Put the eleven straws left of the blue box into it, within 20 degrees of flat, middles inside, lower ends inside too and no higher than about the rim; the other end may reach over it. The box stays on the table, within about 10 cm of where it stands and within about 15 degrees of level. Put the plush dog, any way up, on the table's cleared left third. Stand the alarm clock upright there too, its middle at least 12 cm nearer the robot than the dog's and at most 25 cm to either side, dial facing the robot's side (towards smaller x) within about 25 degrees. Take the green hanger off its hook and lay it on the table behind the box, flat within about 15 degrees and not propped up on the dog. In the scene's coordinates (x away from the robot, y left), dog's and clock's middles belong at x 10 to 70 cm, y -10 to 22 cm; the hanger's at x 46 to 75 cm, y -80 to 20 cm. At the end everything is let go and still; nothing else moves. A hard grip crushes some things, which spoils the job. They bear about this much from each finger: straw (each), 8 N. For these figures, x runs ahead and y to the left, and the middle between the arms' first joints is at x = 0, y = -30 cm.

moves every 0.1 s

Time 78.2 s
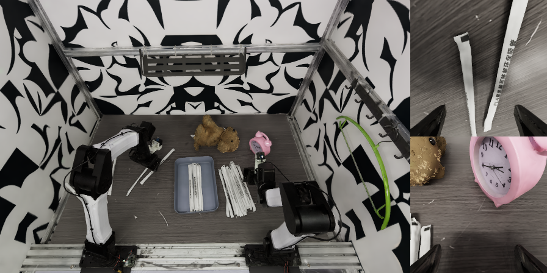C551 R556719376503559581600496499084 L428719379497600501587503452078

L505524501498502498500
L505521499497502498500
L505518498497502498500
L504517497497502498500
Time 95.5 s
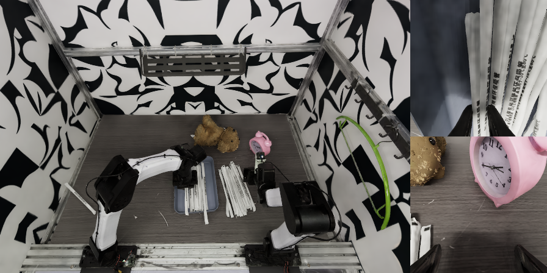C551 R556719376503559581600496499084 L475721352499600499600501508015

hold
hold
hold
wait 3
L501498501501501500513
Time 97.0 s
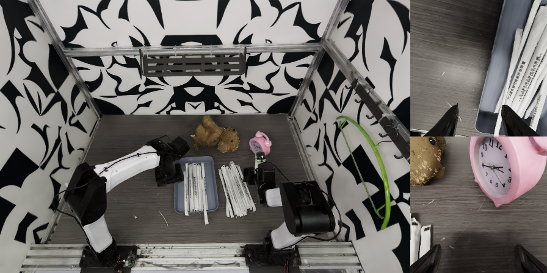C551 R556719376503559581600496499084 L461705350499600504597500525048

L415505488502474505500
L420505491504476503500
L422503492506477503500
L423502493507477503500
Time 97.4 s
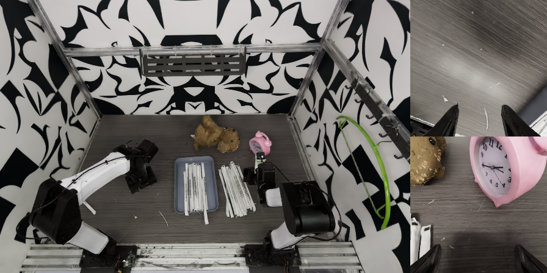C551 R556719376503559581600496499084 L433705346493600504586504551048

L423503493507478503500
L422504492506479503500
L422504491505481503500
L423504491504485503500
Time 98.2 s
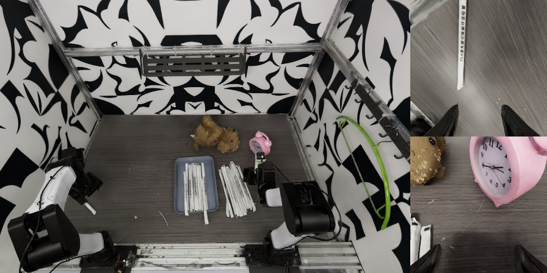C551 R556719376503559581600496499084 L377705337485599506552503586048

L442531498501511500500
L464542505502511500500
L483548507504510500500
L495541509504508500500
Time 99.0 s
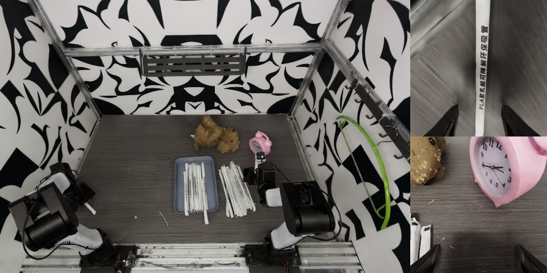C551 R556719376503559581600496499084 L365723336486599507558503581048

L499510505503502500500
L501508503
L501507502
L502507500
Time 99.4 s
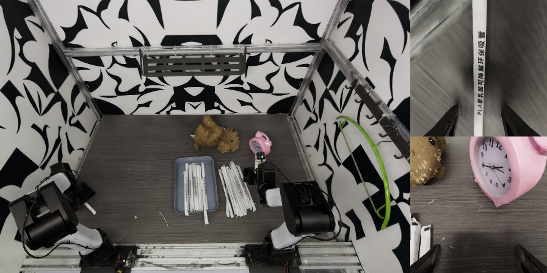C551 R556719376503559581600496499084 L365724337485599508559502581048

L502507500
L502506500
L501504501
L501504500
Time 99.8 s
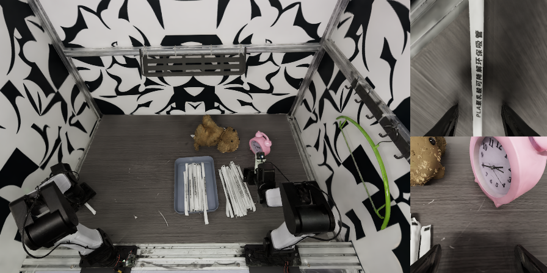C551 R556719376503559581600496499084 L365724337485598509560502580048

L501504499
L502504499
L502504498
L502504498
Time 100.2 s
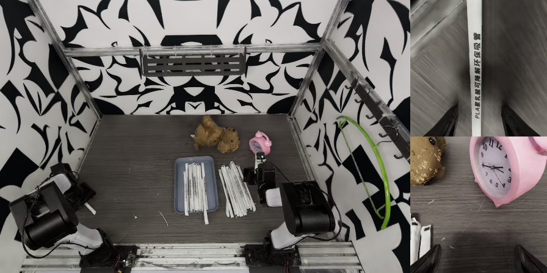C551 R556719376503559581600496499084 L365724338485598510560501580048

L502504497
L502504497499499499461
L502504497499499499461
L502504496498499499479
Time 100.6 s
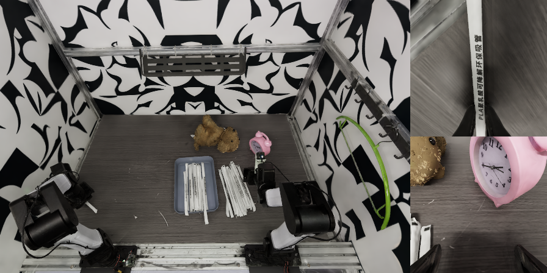C551 R556719376503559581600496499084 L365724338484598511560501580008

L503501495498499498500
L503501495498499498500
L503501495498499498500
L503501496
L503501496
L503501496
L503500496
L503500496
L503500497
L502500497
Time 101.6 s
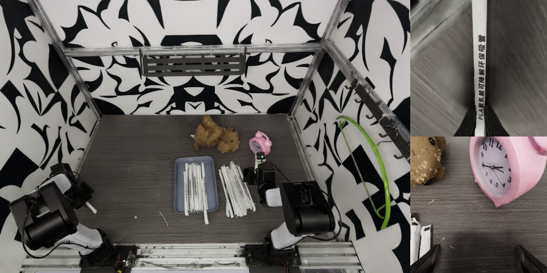C551 R556719376503559581600496499084 L365724338484598511560501580008

L502486497
L502472497
L508449500499505500500
L512428507503510502500
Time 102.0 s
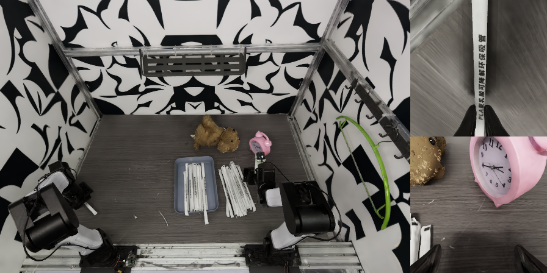C551 R556719376503559581600496499084 L367718336489599506561502579008

L534436511505515503500
L559456510503520502500
L577481506500520501500
L579492504500517501500
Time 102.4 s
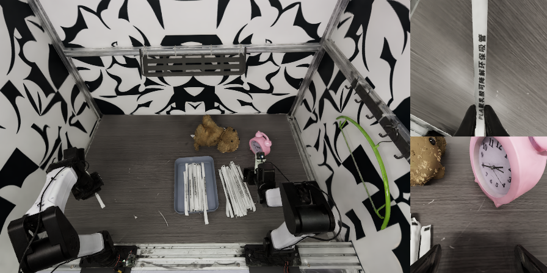C551 R556719376503559581600496499084 L387705340491599511579500562008

L575496504501513502500
L571494508503510503500
L570493512505508503500
L570493515506508502500
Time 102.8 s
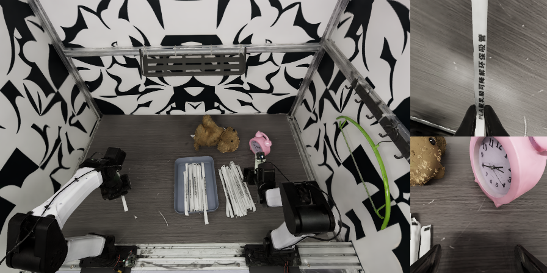C551 R556719376503559581600496499084 L414706338493599508590503543008

L572491519507508501500
L574489523508508500500
L577488524509509499500
L579489524509510499500
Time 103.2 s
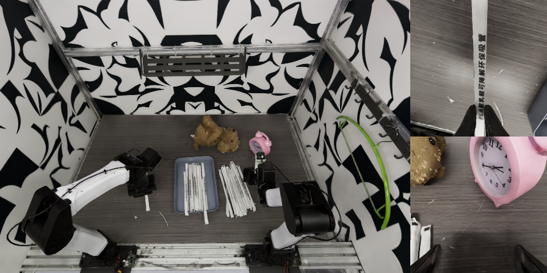C551 R556719376503559581600496499084 L438707340492599508596505527008

L581489524509511498500
L583489524509511497500
L584489523509511497500
L584489521508511497500
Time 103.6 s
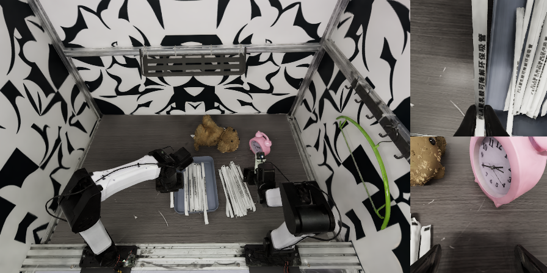C551 R556719376503559581600496499084 L465707344495599511599504511008

L582490518507506497500
L579490516506502498500
L567495513505499499500
L557500511505498499500
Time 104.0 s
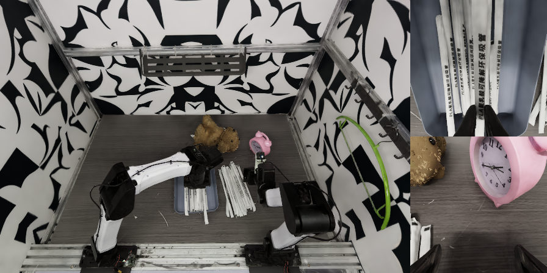C551 R556719376503559581600496499084 L488707348498599513600502505008

L537511507504497500500
L525518507504497500500
L514519506505498500500
L513516508506499498500
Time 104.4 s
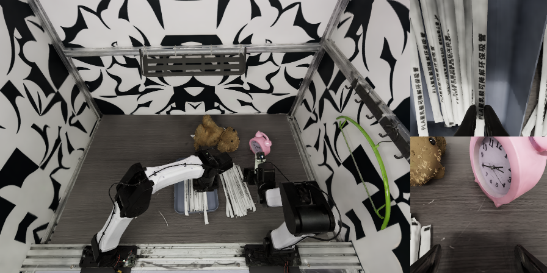C551 R556719376503559581600496499084 L496715348494599512600505507008

L512508509507500496500
L511503508506500497500
L510499508506500497500
L510497508506500497500
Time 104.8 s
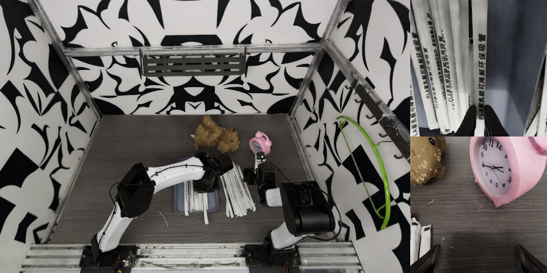C551 R556719376503559581600496499084 L496717348495599512600504508008

L509497508506500497500
L509497507506500498500
L507497505505500498500
L505497504503500499500
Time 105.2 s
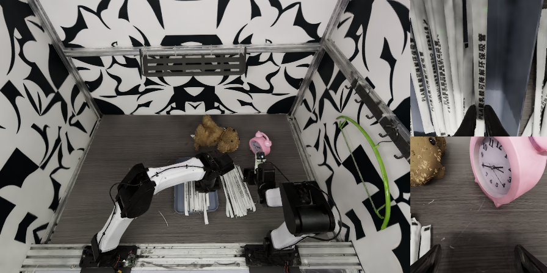C551 R556719376503559581600496499084 L498717349496599516600502507008

L503498503
L501498502
L501498502
L501498501
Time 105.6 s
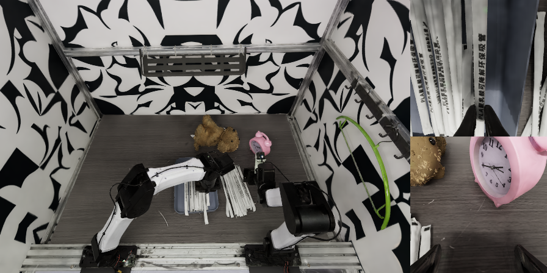C551 R556719376503559581600496499084 L498717349496598517600502508008

L501498501
L501498501
hold
hold
hold
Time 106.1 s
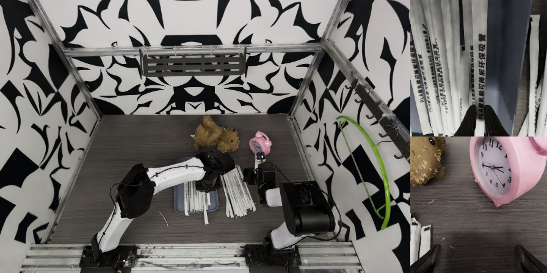C551 R556719376503559581600496499084 L499716350497598518600501508007

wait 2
L500506499
L501511499
L502513500
L502513500
L501509499500500500512
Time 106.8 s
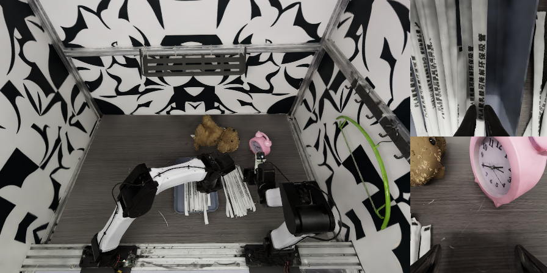C551 R556719376503559581600496499084 L500719350497598517600502508009

L500506499500500500512
L500492500500501500508
L500480501501502501500
L502469508509515506500
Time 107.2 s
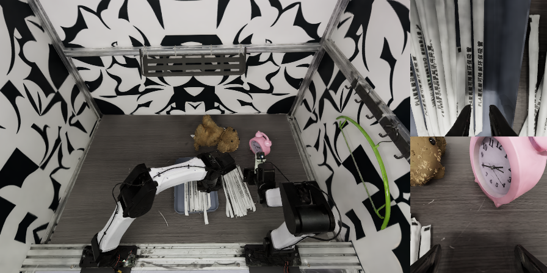C551 R556719376503559581600496499084 L500716351497598519600501507019

L503463514517527511500
L503468520523537517540
L504471524526543520540
L507472535528545520540
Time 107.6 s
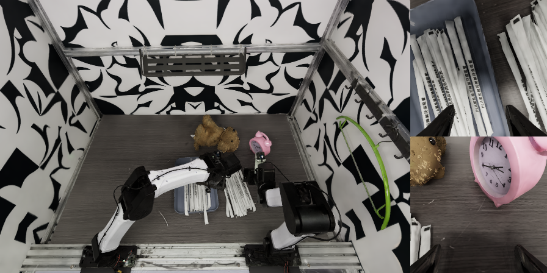C551 R556719376503559581600496499084 L502709356493592537596517476063

L512472544530546519526
L514474550531547519516
L518472553532547518500
L523468556533547515500
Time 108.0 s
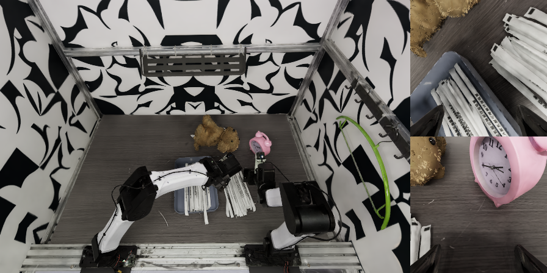C551 R556719376503559581600496499084 L505710367498581559570544443083

L525464558533546513500
L525462554531541510500
L527460548529537508500
L526459539522526503500
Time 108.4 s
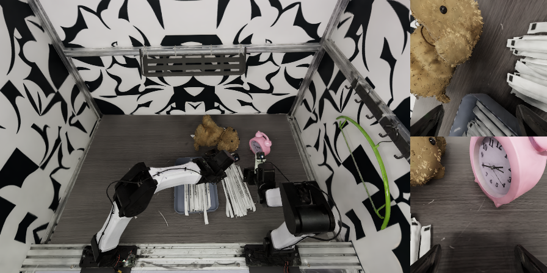C551 R556719376503559581600496499084 L508709381512567573537565434083

L525461531516518499500
L520468520510511496500
L517475512507507495500
L513485506505505495500
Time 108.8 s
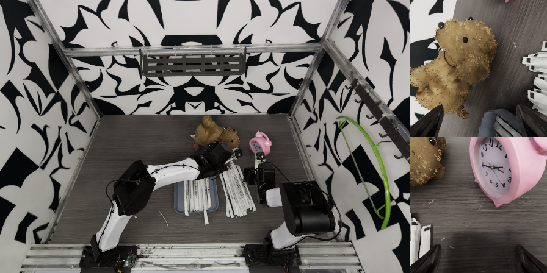C551 R556719376503559581600496499084 L511703387519561577530571436083

L511489504503504496500
L510489503503503495500
L510490503503503495500
L508491503503502496500
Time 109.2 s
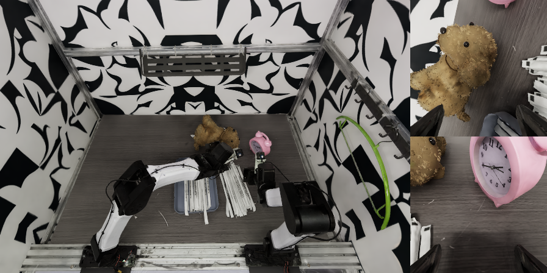C551 R556719376503559581600496499084 L512702387521560577530571436083

L506492502502502497500
L503495501
L501497501
L500497501
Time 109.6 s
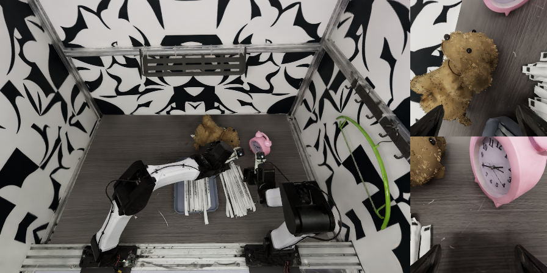C551 R556719376503559581600496499084 L514701388524559577530571437083

L499498500
L499498500
L499498500
L499499500
L499499500
L499498500
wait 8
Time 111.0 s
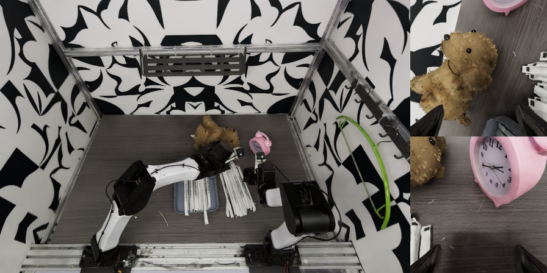C551 R556719376503559581600496499084 L514701388524559577530571437083

L501504508
L504508515
L507515522
L509528525
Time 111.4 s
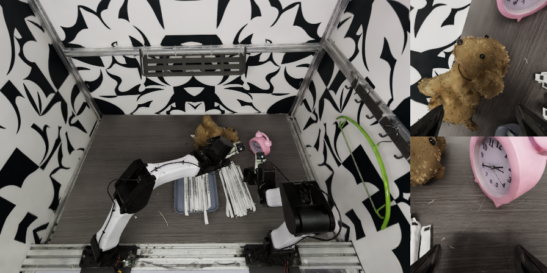C551 R556719376503559581600496499084 L515698393524556579534572439083

L509539523498501503500
L510541522497502503500
L510533518498502502500
L510526515
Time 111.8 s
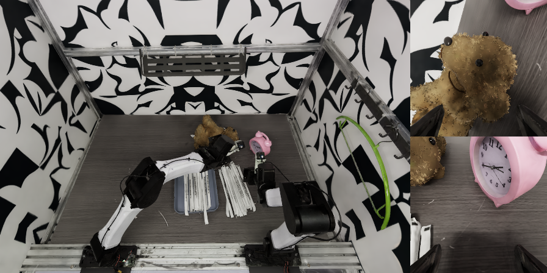C551 R556719376503559581600496499084 L516705401522557579533571438083

L507520508499502502500
L506518502499502502500
L504519499498502502500
L503520498498502502500
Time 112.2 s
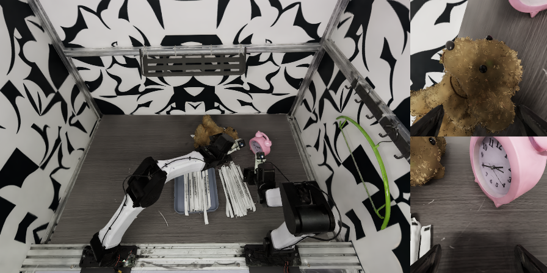C551 R556719376503559581600496499084 L517705402523557579534572439083

L503520498498502502500
L503520498498502503500
L503518498498502502500
L502512499
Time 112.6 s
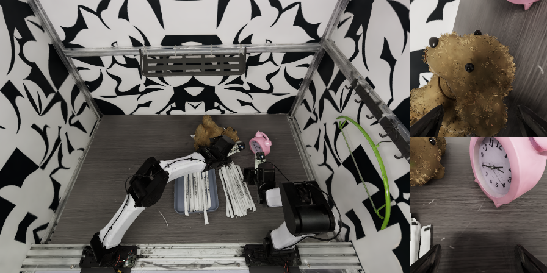C551 R556719376503559581600496499084 L518710402523559577531571437083

L502503500
L501497500
L501497500
L500497500
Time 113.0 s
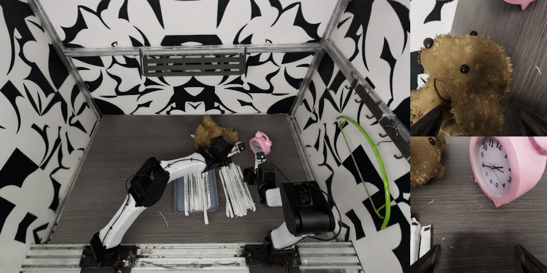C551 R556719376503559581600496499084 L518711402523559577531571437083

L499498500
hold
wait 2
L501499500500500500460
L503498501500500500460
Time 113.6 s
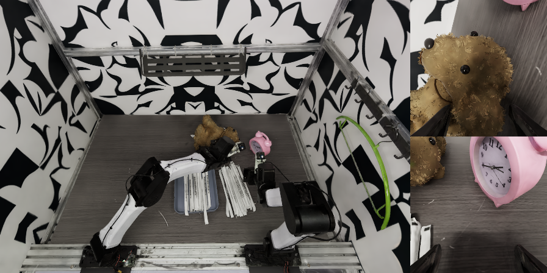C551 R556719376503559581600496499084 L518710402523559578531571437056

L503498501500500500460
L503500501499500500460
L502501501499500501460
L502502500499500501460
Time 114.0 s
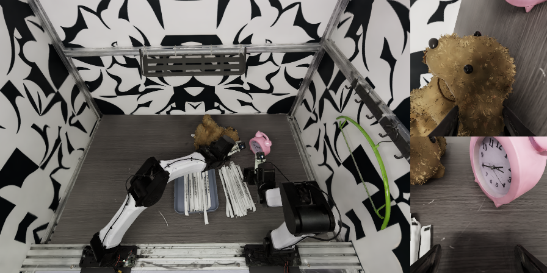C551 R556719376503559581600496499084 L518709403523558578532571438042

L502503500499500501460
L501504501
L500489500
L499475499
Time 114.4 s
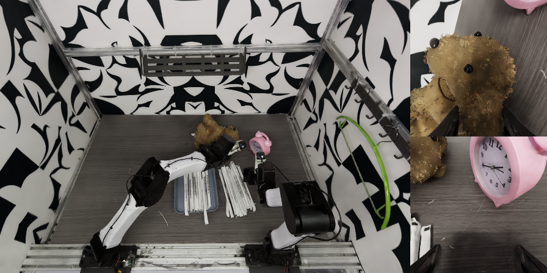C551 R556719376503559581600496499084 L519708403523559578531571437042

L490451498
L482430497
L456431496502498499490
L433433496504497497490
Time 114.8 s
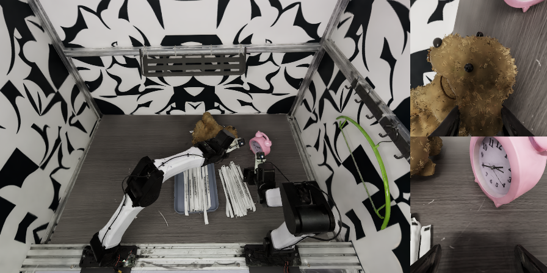C551 R556719376503559581600496499084 L513701400521564574528568432039

L414446498506497496490
L411460502507497495464
L418471503508498495464
L425476500508500495464
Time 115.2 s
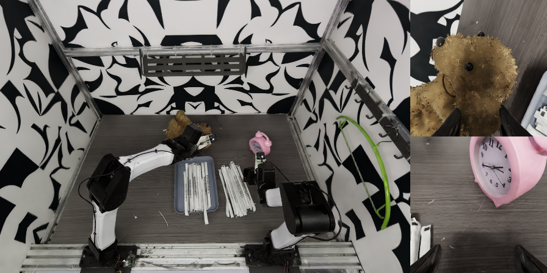C551 R556719376503559581600496499084 L481697399516566573531567433037

L428474499509501494490
L428471499510502494490
L428469500511503494490
L426470501511503495490
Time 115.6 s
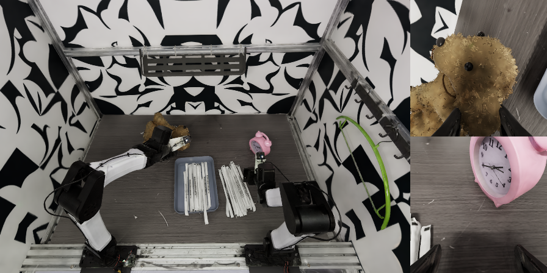C551 R556719376503559581600496499084 L454697398515566573535566433037

L426473500510503496490
L428477498510504497490
L429479497509505498490
L430481496509506498490
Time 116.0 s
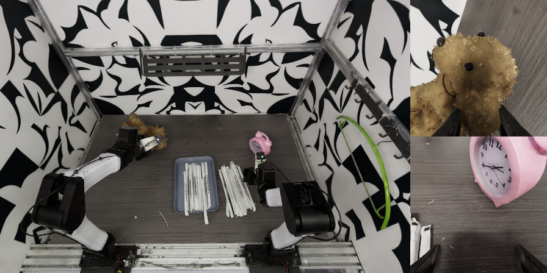C551 R556719376503559581600496499084 L425696397514565574539565435037

L435491496509506499490
L441501495509507499490
L468517497509509500490
L490526500509509500490
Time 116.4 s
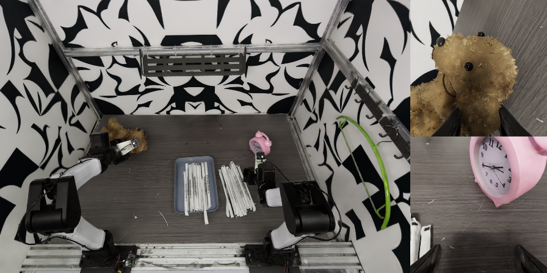C551 R556719376503559581600496499084 L403701395513564576542566437037

L507525504509509501490
L511525502506508500490
L510524497502506500490
L509524493499505499490
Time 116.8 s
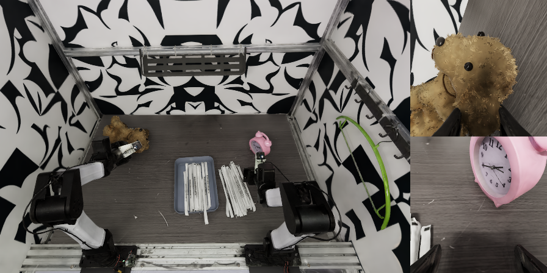C551 R556719376503559581600496499084 L403705398516557581538572442037

L508521491497504499490
L507519489496503499490
L507518488495503499490
L507518487495503499490
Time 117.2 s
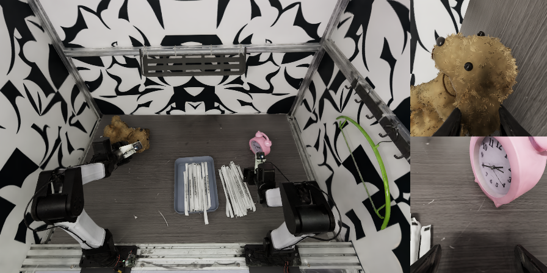C551 R556719376503559581600496499084 L404706399517555582538573443037

L507518487495503499490
L507518487495503499490
L507517488494503499490
L506515489494503499490
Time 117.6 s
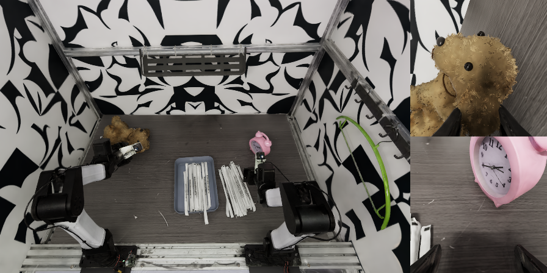C551 R556719376503559581600496499084 L404706399517554583537574444037

L506515489493502499490
L506514490494502499490
L506513490494502499490
L506513491494502499490
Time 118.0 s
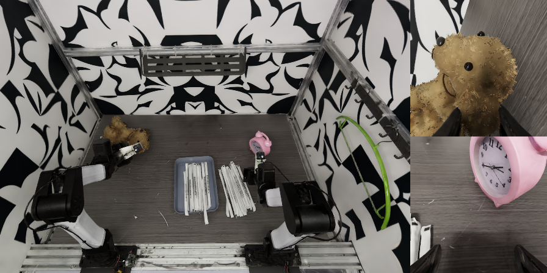C551 R556719376503559581600496499084 L404707399517554583537574444037

L505512491494502498490
L505512491494502498490
L505512491494502499490
L505507492494502499537
L505502492494502499537
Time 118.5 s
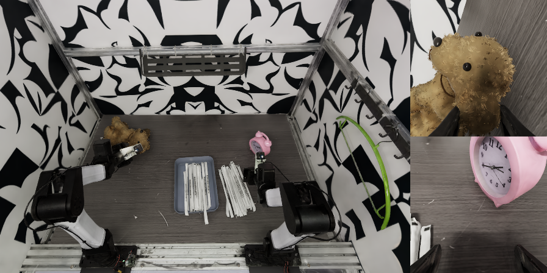C551 R556719376503559581600496499084 L405710396519558579536571439056

L501492483496501499530
L491465488505498500500
R503497502501497500493 L486455477507497500500
R506494504502494501493 L480444477511496502500
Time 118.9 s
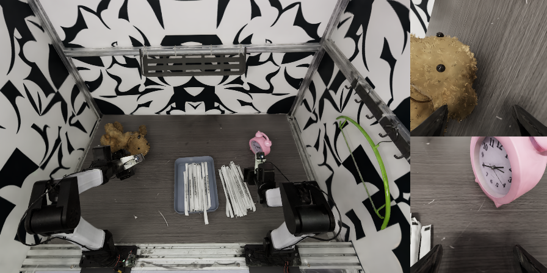C551 R557719376502559581600496500080 L408713381525570567536558427073

R511489508503489501500 L471435483515487497512
R512484511504485502500 L463431490516477493512
R511479515506480502500 L459435491513468487507
R508477516507476503500 L457440490510462483500
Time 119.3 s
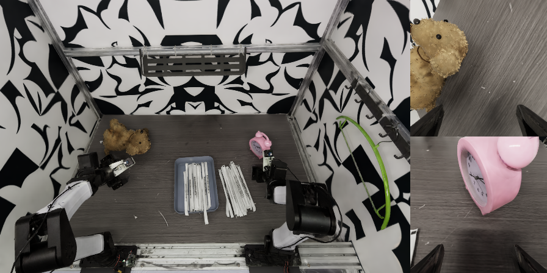C551 R565715379494556583600498508078 L403704368522570568553550431083

R506478514506474503500 L454442488509458481500
R504482512505473503500 L453443486508456480500
R502486509504472503500 L452444483508455480500
R501488507503472504500 L451443483507455481500
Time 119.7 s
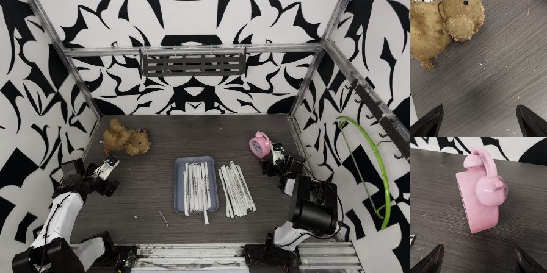C551 R571708384477549584596498527078 L396699355513574566584527453083

R500489505503474504500 L451440484508456483500
R500489504503476504500 L451437486509458484500
R498492501502479504500 L454440490510462488500
R498494500501481504500 L458444492510467492500
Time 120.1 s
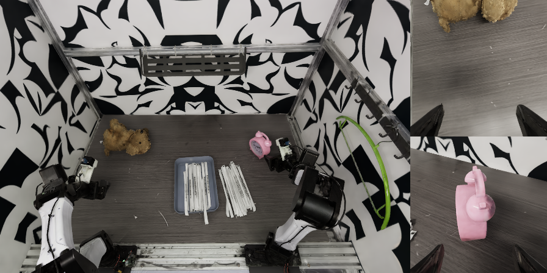C551 R575704388462545581590498544078 L388693344508578562599501487083

R496496498500484504500 L463449499511474498500
R495498497500487504500 L464451504512478502500
R494500495499491504500 L466454511514484508500
R494502495498493504500 L467456516516488512500
